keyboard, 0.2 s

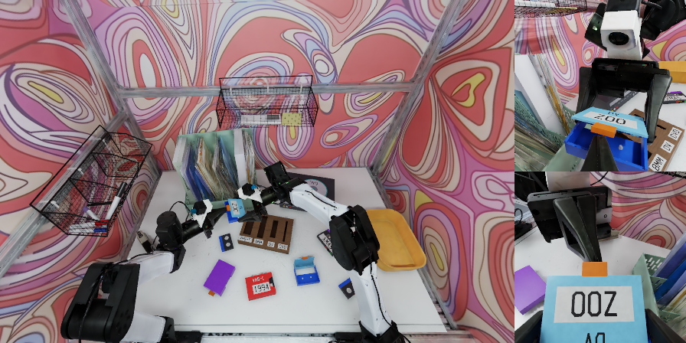R -88 660 463, -92 34 -20, -27 -16 95, 79. L -140 638 441, 83 1 56, 55 18 -81, 0. Camera 843, -2 71 70, 100 3 0

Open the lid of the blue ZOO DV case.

R> a1 r1 s2 x41 L> d12 r9 w2
